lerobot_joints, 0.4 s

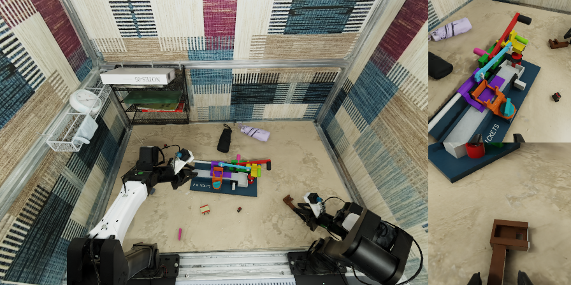R joints -43 72 11 -21 -61 -77, 198 -289 33, 65 59 -49, 65 -76 -6, 31. L joints -5 69 48 -26 52 41, 287 150 201, 35 -82 -46, -92 -40 2, 24. Camera -109 69 863, 63 0 -78, -2 -100 -1
{"right_j1.pos": -43.5, "right_j2.pos": 72.4, "right_j3.pos": 11.4, "right_j4.pos": -20.8, "right_j5.pos": -61.4, "right_j6.pos": -77.3, "right_grip.pos": 34, "left_j1.pos": -4.7, "left_j2.pos": 69.1, "left_j3.pos": 47.8, "left_j4.pos": -26.4, "left_j5.pos": 52.4, "left_j6.pos": 40.9, "left_grip.pos": 27}

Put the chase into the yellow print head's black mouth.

{"right_j1.pos": -39.0, "right_j2.pos": 75.1, "right_j3.pos": 7.9, "right_j4.pos": -5.7, "right_j5.pos": -59.7, "right_j6.pos": -67.0, "right_grip.pos": 35, "left_j1.pos": -4.7, "left_j2.pos": 69.1, "left_j3.pos": 47.8, "left_j4.pos": -26.4, "left_j5.pos": 52.4, "left_j6.pos": 40.9, "left_grip.pos": 26}
